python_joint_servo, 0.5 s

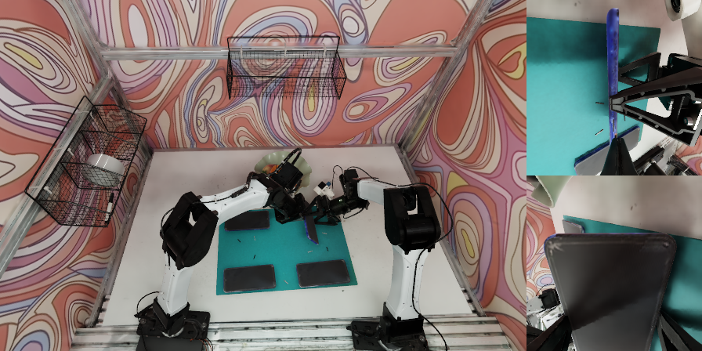R joints 10 124 78 -43 -56 3, 356 -103 44, -12 82 -56, 6 -56 -83, 76. L joints -42 115 89 -37 21 -55, 321 -63 99, 7 -54 -84, 13 -83 54, 1. Camera -130 32 888, 62 4 -78, 6 -100 -1
right.servo_j([0.176, 2.158, 1.365, -0.751, -0.970, 0.050])
right.gripper.move(0.076)
left.servo_j([-0.726, 2.014, 1.561, -0.653, 0.359, -0.957])
left.gripper.move(0.001)

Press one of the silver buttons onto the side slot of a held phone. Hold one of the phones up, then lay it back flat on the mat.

right.gripper.move(0.058)
left.servo_j([-0.727, 2.027, 1.560, -0.651, 0.359, -0.958])
left.gripper.move(0.000)
